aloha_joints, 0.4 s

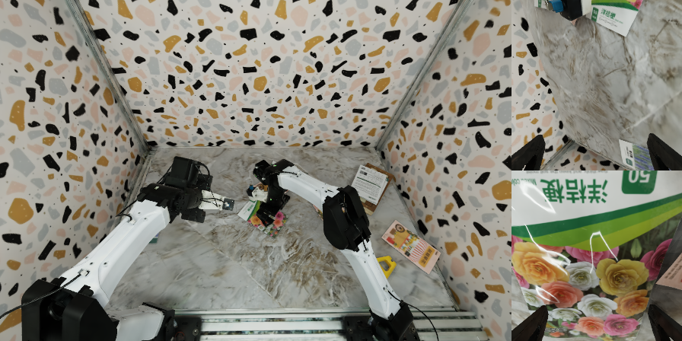R joints 36 143 122 -72 -5 -19, 369 -17 18, -9 4 -100, 82 -57 -10, 94. L joints -16 78 63 -40 -1 88, 343 213 186, 56 -15 -82, -80 17 -57, 94. Camera -55 61 795, 64 -2 -77, -1 -100 1
[-0.272, 1.358, 1.096, -0.698, -0.011, 1.528, 0.99, 0.623, 2.496, 2.129, -1.262, -0.085, -0.334, 0.99]

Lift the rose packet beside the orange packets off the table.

[-0.272, 1.358, 1.096, -0.698, -0.011, 1.528, 1.00, 0.664, 2.463, 2.049, -1.192, -0.080, -0.288, 1.00]
